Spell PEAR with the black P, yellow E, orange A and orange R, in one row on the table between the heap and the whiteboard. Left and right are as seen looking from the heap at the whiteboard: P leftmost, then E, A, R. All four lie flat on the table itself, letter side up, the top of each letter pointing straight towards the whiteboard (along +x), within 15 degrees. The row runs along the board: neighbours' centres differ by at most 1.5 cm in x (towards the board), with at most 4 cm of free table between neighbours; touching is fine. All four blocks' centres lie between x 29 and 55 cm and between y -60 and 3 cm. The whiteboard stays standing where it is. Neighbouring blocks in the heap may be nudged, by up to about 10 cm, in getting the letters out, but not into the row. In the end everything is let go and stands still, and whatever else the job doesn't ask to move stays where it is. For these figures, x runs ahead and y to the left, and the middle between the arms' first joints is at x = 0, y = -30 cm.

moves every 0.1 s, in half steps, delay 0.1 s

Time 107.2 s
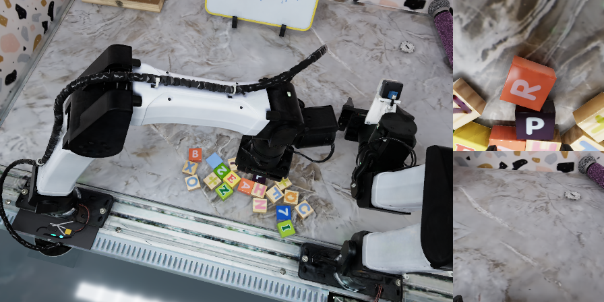C565 R582659351525532591597490476094 L519671314497600499596502472040

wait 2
L502512501500502500500
L504520501
L506528502
L506522502
L506518502
L506514502
L504516501
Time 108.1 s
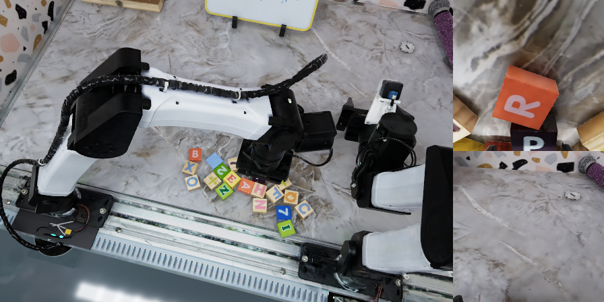C565 R582659351525532591597490476094 L520676314497600499596503472040

L502514501
L502514501
L504514501
L504510501
L502506501
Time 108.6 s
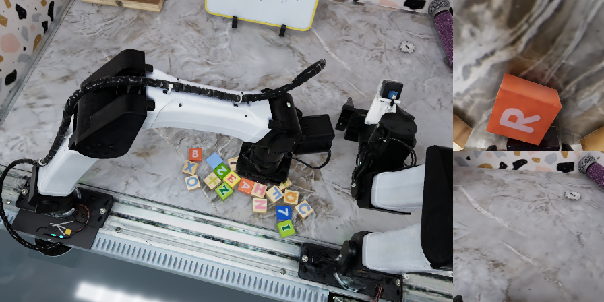C565 R582659351525532591597490476094 L520678314497600499596503472040

hold
hold
hold
L501500503500502500478
L499500502500502500478
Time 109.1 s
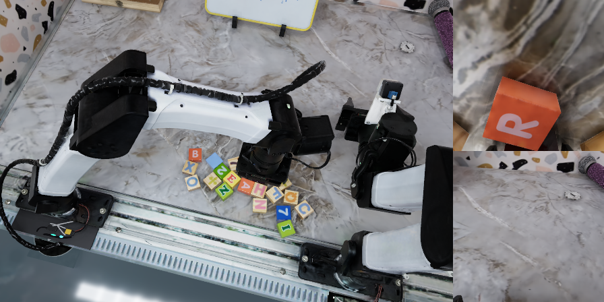C565 R582659351525532591597490476094 L520679314497600499596502472035

L499500502500502500488
L499500502500502500490
L499500502500502500490
L499500502500502500490
L500480500
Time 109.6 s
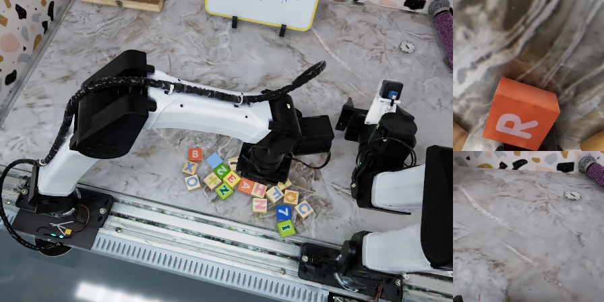C565 R582659351525532591597490476094 L520679314497600499596502471028

L499460502
L499442502
L504428501
L504438501
L498454499
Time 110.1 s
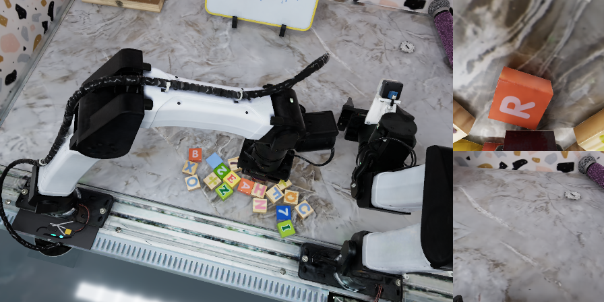C565 R582659351525532591597490476094 L520674314497600499596503471028

L494466500
L498468499
L500468500
L502468501
L504470501502500494490
